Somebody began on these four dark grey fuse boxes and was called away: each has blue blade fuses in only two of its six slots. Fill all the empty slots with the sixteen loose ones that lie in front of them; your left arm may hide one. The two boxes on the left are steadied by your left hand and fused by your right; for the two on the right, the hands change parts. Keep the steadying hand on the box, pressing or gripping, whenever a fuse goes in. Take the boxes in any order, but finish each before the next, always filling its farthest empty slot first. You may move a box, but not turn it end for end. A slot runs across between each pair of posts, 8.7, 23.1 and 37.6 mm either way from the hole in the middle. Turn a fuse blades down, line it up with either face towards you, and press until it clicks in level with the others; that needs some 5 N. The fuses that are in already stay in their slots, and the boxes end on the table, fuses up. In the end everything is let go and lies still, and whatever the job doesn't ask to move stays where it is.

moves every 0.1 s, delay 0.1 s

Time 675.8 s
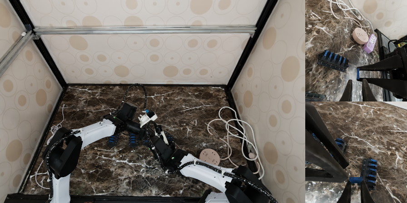C552 R511704347490568573597489523016 L503700353587546485517442421015

L517503500
L518503497499500499500
L517502497
L513499499
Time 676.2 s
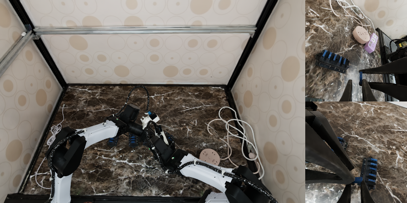C552 R511705347491569572596488524016 L506704353587547484517441421015

R498498501 L511499499
R496498501 L510499498
R496498501 L509499498
R495498501 L509499498
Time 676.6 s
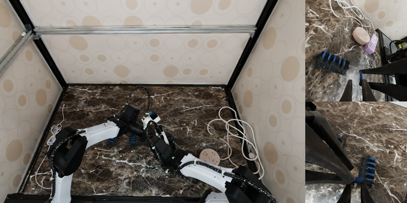C552 R512705347492569572597487523016 L507704353587546484517441421015

R495498500 L508499498
R495498500 L508499498
R495498500 L508499498
R495498500 L506500497
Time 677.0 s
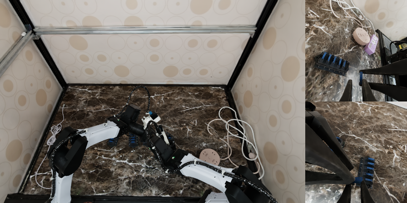C552 R513705347493568573597486522016 L507704353588546485518440422015

R494498500501499502500 L505499498
R493498500501498503500 L504499498
R493497501501498503500 L504499498
R492498500501498503500 L503499498
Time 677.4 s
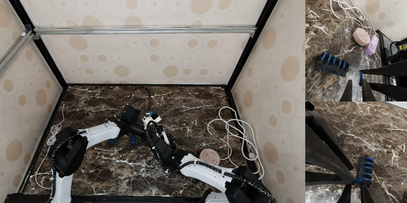C552 R513705347494569573597485521016 L508704353588546485518440422015

R492498500501498503500 L503499498
R493498500501498503500 L503499498
R492498500501498503500 L503499498
R492498500501498503500 L503499498
R493498500501498503500 L503499498
R492498500501498503500 L503499498
R492498500501498503500 L503499498
R492498500501498503500 L499499497
R492498500501498503500 L495498496
R492498500501498503500 L492497495
R492498501501498503500 L488497494
R493496501501499503500 L488496495
R494495503502499503500 L489494496
